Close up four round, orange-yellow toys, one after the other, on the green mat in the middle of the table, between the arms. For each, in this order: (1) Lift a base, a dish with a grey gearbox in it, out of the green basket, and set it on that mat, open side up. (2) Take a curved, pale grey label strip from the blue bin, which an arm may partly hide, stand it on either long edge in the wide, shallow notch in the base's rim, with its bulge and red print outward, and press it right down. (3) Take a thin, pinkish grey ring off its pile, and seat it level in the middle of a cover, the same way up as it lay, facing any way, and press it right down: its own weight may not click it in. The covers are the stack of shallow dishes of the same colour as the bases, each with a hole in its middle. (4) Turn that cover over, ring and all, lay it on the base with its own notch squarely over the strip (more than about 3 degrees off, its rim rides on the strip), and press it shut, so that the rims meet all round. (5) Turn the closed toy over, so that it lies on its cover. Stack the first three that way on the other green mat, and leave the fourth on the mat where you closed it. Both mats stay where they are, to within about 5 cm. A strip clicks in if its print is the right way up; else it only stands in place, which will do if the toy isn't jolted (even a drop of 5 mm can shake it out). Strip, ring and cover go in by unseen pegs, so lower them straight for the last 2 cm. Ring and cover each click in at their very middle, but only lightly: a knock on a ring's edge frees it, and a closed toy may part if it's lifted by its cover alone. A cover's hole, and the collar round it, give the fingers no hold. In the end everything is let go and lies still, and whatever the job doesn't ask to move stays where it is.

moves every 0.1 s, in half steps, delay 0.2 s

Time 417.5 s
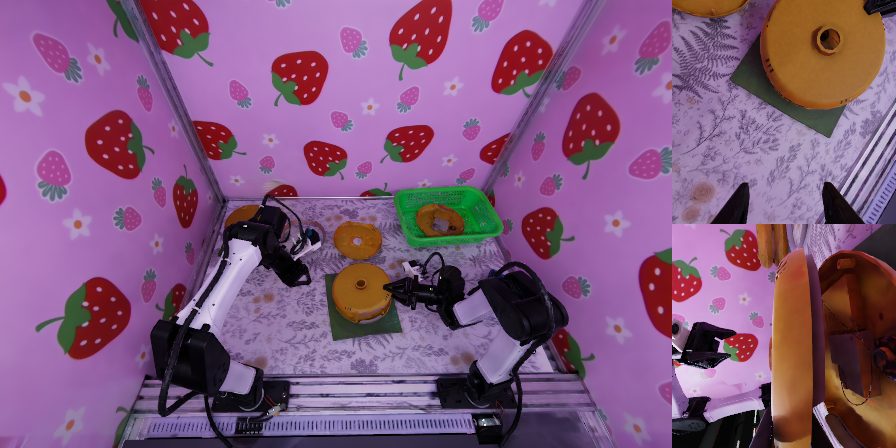C550 R536693348403513520512599491017 L477672346546588508558477421049

R502496490512494502490 L499498538528552490500
R503498492509496501490 L501498537528550488500
R502500495 L501496532526546489500
L500496526521540489500
L503490518516526491500
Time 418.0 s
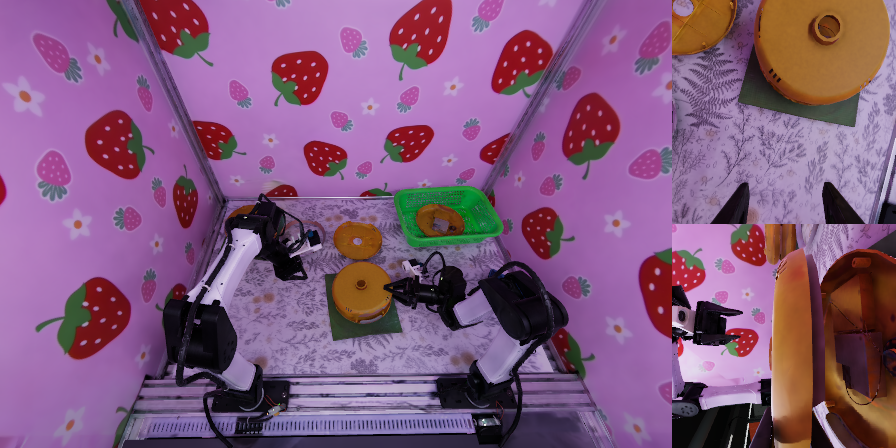C550 R536692347402511518511599497017 L475675352551586504531487406049

L503490516514522492500
L502492514513522490500
L499494518513522490500
L499498518511522491500
L501494513508516492500
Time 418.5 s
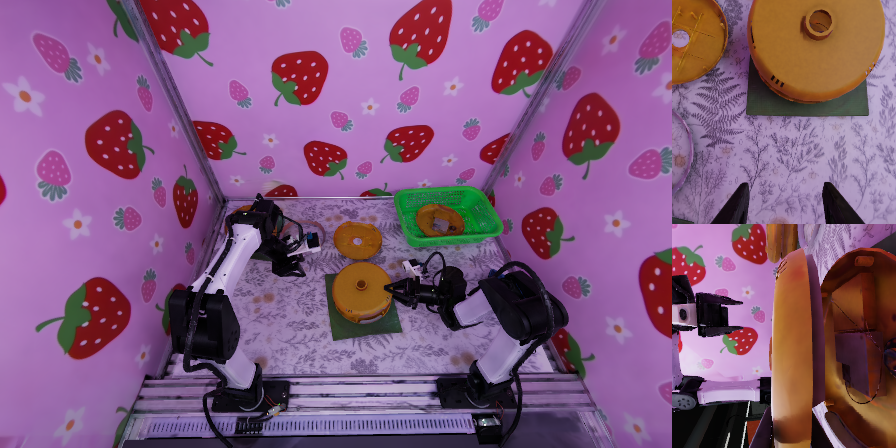C550 R537692347402511518511599499017 L475676356554584503513496401049

L504490509505510491500
L504488505503504492500
L503488503501500493500
L503488503499500494500
L503488503499498494500
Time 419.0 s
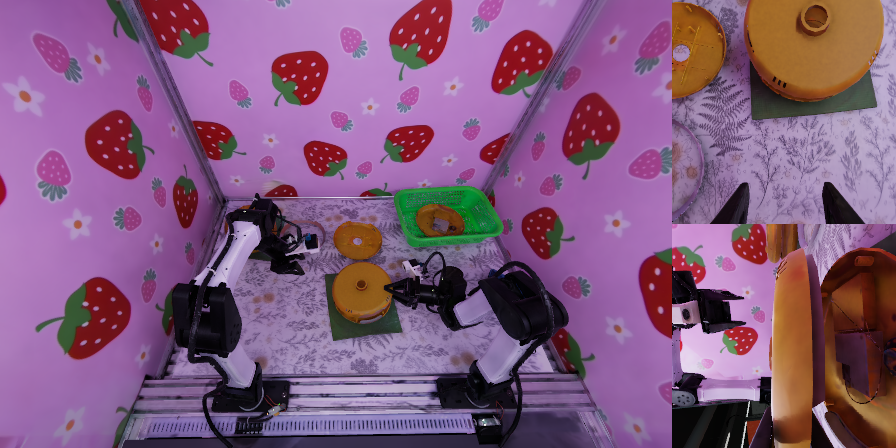C550 R537692347402511518511599499017 L475677357555583502503500400049

L501490502
L502496499
hold
hold
hold
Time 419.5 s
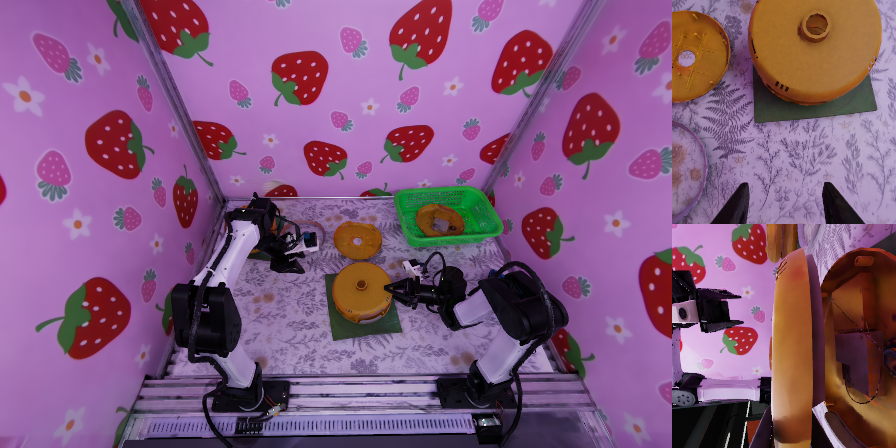C550 R537692347402511518511599499017 L475675358557582503504501400049

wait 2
R501506502
R503512503501498502490
R503516503
R503516503505496502490
R500506500510494502490
R497504499510494502490
